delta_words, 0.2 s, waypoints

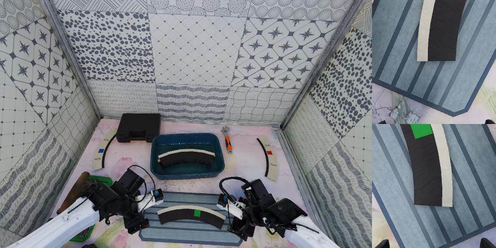R 194 729 210, -35 92 17, 46 1 89, 79. L -142 721 223, 32 94 10, 40 -4 -92, 78. Camera 820, 2 72 69, 100 -2 0

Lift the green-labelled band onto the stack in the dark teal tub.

R right 0 tipaway 0 L right 15 away 9 tipaway 2 cw 2 tipright 2 open 1
